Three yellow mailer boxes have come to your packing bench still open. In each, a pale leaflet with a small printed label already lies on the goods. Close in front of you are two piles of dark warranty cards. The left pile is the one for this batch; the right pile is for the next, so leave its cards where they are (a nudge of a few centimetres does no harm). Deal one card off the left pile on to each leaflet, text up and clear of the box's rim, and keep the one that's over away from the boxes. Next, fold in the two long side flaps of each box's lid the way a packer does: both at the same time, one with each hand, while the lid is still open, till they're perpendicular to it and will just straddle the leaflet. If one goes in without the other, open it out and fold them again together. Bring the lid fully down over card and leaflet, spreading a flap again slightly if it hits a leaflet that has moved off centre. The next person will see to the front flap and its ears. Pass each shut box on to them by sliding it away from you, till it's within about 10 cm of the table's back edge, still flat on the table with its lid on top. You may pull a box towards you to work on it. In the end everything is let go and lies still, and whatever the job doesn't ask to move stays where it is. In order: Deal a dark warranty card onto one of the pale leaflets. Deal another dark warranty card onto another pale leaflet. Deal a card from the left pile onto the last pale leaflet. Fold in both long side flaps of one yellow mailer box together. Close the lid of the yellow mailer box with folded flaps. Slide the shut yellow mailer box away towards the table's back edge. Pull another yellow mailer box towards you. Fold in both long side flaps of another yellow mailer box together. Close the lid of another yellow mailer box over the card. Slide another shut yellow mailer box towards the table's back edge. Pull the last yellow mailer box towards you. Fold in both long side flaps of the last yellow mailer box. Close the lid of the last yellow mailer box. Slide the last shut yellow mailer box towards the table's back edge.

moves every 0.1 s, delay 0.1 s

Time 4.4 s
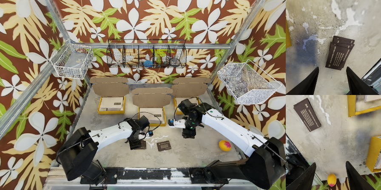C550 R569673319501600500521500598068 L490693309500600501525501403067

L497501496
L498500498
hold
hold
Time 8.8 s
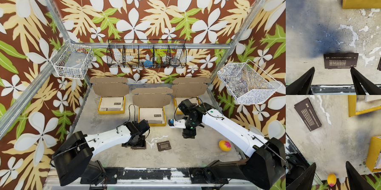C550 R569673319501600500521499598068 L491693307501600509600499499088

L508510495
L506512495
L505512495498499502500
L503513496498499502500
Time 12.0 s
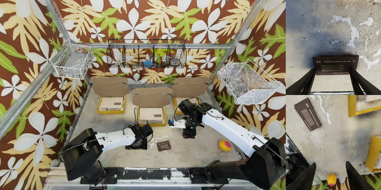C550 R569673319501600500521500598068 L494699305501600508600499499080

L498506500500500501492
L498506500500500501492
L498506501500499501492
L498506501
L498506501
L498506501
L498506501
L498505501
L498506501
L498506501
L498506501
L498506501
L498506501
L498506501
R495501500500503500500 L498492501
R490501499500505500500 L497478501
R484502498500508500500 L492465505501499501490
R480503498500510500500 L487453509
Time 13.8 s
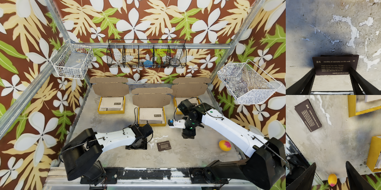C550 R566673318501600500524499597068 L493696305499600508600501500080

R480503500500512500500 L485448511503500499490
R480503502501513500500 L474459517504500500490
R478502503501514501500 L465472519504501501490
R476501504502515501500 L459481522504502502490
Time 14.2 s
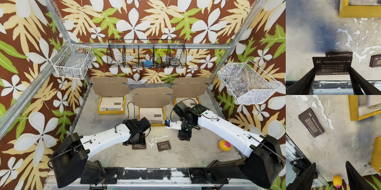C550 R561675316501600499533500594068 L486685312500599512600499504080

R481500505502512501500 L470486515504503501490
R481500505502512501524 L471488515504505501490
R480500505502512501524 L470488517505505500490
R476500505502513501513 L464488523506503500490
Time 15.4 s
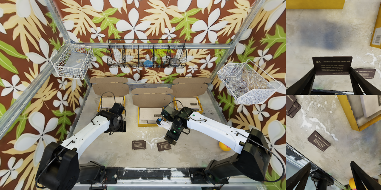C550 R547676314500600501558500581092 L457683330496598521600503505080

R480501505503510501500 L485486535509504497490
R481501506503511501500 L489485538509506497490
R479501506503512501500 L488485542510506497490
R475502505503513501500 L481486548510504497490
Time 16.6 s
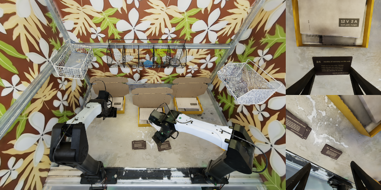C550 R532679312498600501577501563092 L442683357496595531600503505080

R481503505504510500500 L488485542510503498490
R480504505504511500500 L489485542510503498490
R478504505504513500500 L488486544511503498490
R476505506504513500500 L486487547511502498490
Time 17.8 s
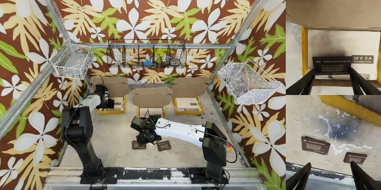C550 R509685309497600503596502528092 L434689377497592539600501504080

R471516503505519499500 L499495515506502499514
R474520504505516499500 L499494515506502499513
R482521505504512498500 L499495514506501499510
R486520506504508499500 L501495510504501499500
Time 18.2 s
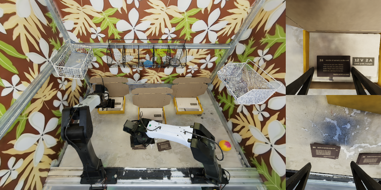C550 R502690307499600504599501514092 L433689379497591542600501504091

R490513507505505500500 L501487503
R491507508505503500500 L501480497
R493505507505502500500 L501475494
R495505506504501499500 L501473491
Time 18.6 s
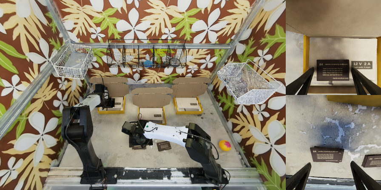C550 R500692308498600504599501511092 L433688381498590543600500503091

R495505506504501499500 L501472490
R495505506504501499500 L500471489
R496504505504501499500 L501470489
R497502504503500499500 L500471490
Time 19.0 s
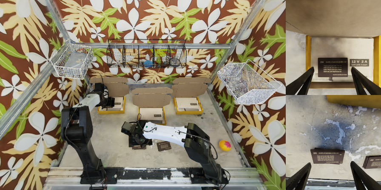C550 R499693309499600507600500510092 L434685380498590543600500503091

R498500502 L500471490
R499499502 L500472490
L500475490
L500477491
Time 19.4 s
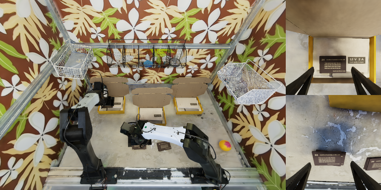C550 R499693310499600509600500510092 L434682380498590543600500503091

L500480492
L500480492
L500480493
L500480493
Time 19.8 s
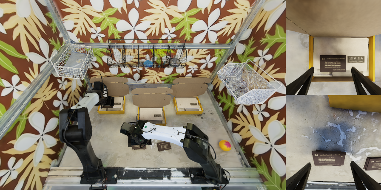C550 R499693310499600509600500510092 L434681379498591542600500503091

L500482494
L500489496
L500498497
L500503498
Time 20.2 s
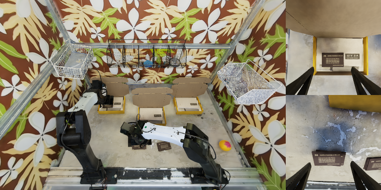C550 R499693310499600509600500510092 L434676378498590544600500503091

L500504499
L499503500
L499503501
L499503501
L500503501
L500503501
L499503501
L499503501
R495504499 L498502494499500500500
R490507498 L497501486498500500500
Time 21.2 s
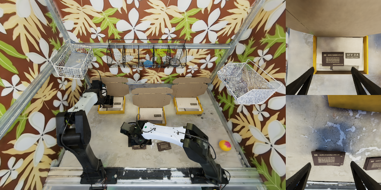C550 R499693310500600508599500510092 L434676378498590544600501503091

R488510497 L494499475497501500500
R488509496 L493497464496501499500
R492508496 L492492456496501500500
R494507498 L492489454496501500500
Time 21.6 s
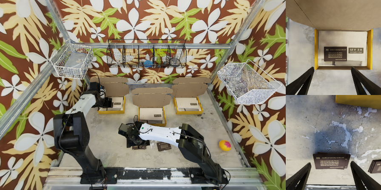C550 R496697309501600508599498511092 L430676368498591541600500504091

R496507499 L494491451495502500500
R496508500 L494494450494502499500
R497509499 L496497448493502499500
R498510499 L497499448492502499500
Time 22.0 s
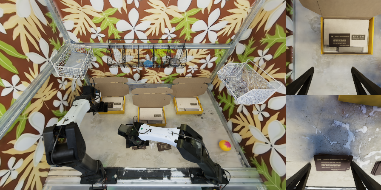C550 R495697309500600508599499511092 L427673357498592538600501504091

R499511498 L500500447492503499500
R500512498 L501501446492503499500
R501511498 L503503445491503499500
R501508498 L504503446491502499500
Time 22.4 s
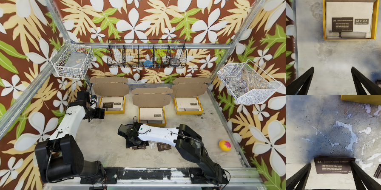C550 R495699309499600508599500511092 L425672341498595532600501502091

R501508498 L505504460493502499500
R501507498 L506506462493502499500
R501507498 L506507465493502499500
R502507498 L506507464493501499500
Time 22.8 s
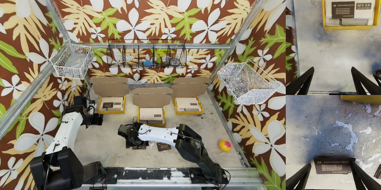C550 R495699309499600508599500511092 L426672333498596529600501501091

R502507497 L506505472494501499500
R503507497499500500480 L506505475494501499500
R503507497499500500480 L505505477494501499500
R499506498499500501489 L505506475494501499500
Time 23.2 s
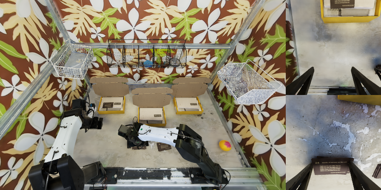C550 R496699309501600510599498511080 L427672327499597526600501500091

R497506497499500502493 L504506476495500499500
R497505497499500502493 L504506479495500499500
R497506497498500502493 L504505480495500499500
R497506497 L505506481495501499500
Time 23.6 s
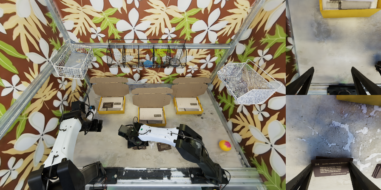C550 R496699309501600510599498511080 L427672324499597524600501500091

R497506497 L505506480496501499500
R497506497 L505505482496500499500
R497506497 L504505485496500499500
R497506497 L503505488497500499500
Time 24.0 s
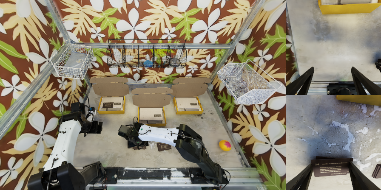C550 R496699309501600510599498511080 L427672322500597523600501500091

R497506497 L503505489497500500500
R497506497 L503505489497500500500
R498506497 L503504490497500499500
R497506497 L503503491
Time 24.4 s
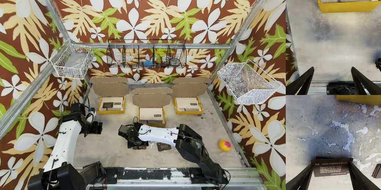C550 R496699309501600510599498511080 L428673320500598522600500500091

R497506497 L502502495
R497506497 L501502497
R497506497
R497506497
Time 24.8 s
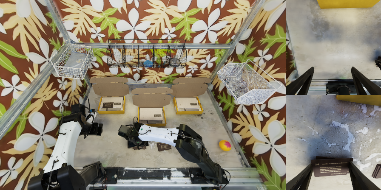C550 R496699309501600510599498511080 L428673319500598521600500500091

R498506497
R497506497
R497506497
R498492497 L505501499
R498478497 L510501498
R504465500500500502490 L515502497499500501500
R509453504 L517501498
R514446507502500503490 L516502497
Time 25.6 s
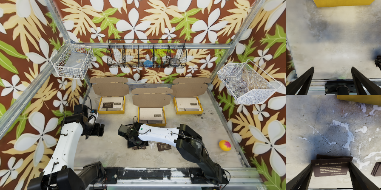C550 R497695309502600508599497511080 L433674318501598520600500497091

R523449514504500504490 L516502496499498500500
R532458520506500504490 L517502496
R542470524507501502490 L519502496498497500500
R532480519507500501490 L513502497499497500500
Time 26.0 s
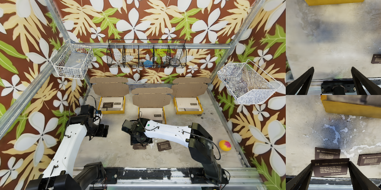C550 R508686313501599510600498508080 L439675317502598519600499496091

R527482521508499502490 L513502497499496501500
R528482523509499503490 L514503496499497501500
R535480525510499504490 L519502496
R526479523509499504490 L513502497499497501500
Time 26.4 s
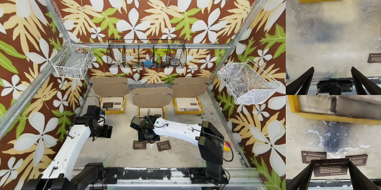C550 R517686316503599513600496508080 L444676316502598518600499495091

R525479525510499504490 L513502497499496501500
R527481525510498504490 L514503497499496501500
R536483526510498503490 L518504496498497501500
R527482522509499503490 L512503497499496501500
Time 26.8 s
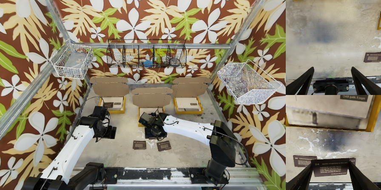C550 R527684321502598518600497507080 L450676315502599517600499495091

R525481525510499503490 L512503497499496501500
R526483527511498503490 L513504497498496501500
R534484529511498502490 L518505496498497501500
R527484525510499502490 L512505498498497501500
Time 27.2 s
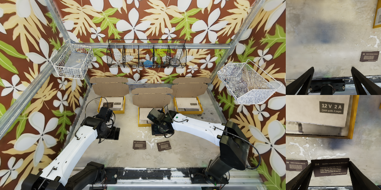C550 R538683328502597523600497505080 L456677314502599516600498495091

R524483527511498502490 L512505498498496501500
R525484529511498502490 L514506498498496502500
R532484532511498502490 L519507498499498502500
R525483528510499502490 L513505499499497501500
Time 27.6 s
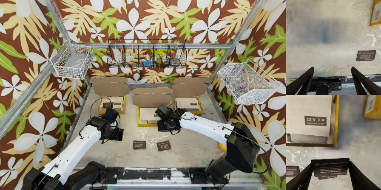C550 R546682334501596527600497504080 L460678312502599514600499494091

R523483528511497502490 L512505501500496501500
R523484530511497502490 L514506501500496501500
R529485534512498502490 L519507500
R523484529511498503490 L514505501
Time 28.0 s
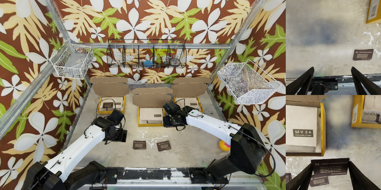C550 R555681341502595532600497503080 L465679311502599512600499494091

R519483530511497503490 L514505502500497501500
R520483533511497503490 L515506502500497502500
R523483538512497503490 L520507501
R518484531510498503490 L515504503
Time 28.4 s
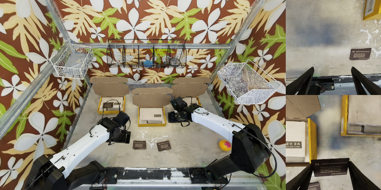C550 R564680350502593538600497502080 L470682309501599510600500494091

R516485532510496503490 L516502505502497500500
R516487535510496502490 L517502505502497500500
R520487542511497502490 L522504504
R515487536510498502490 L518502506502497500500
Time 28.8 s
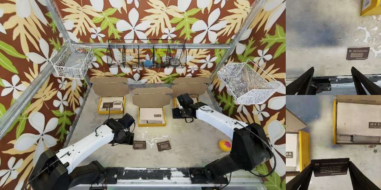C550 R573681358502591542600497501080 L475684307500600508600500494091

R514484539512497503490 L519501507502497500500
R516481542513497503490 L521500507502497499500
R520481548513497503490 L524502505
R516482541512498502490 L519501505502498500500
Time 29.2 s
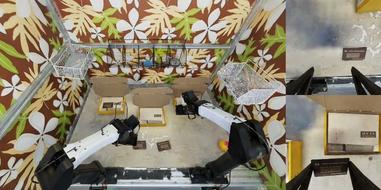C550 R579681365502589546600498500080 L479685307500600508600500494091

R515482540512497502490 L520502505502498500500
R516482541512497502490 L523502505502498499500
R518482544513497502490 L525503504
R517488542512498501490 L525506504502498499500
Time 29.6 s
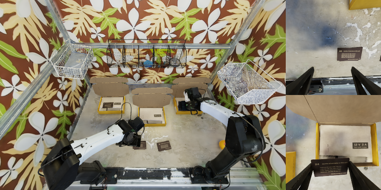C550 R586681376502586551600499499080 L485687306500600507600500493091

R511493536511497501490 L524507505502497499500
R505494531510497501490 L521507505502497500500
R501494526509497502490 L518506506502497499500
R500492524509498502490 L514505506502498499500
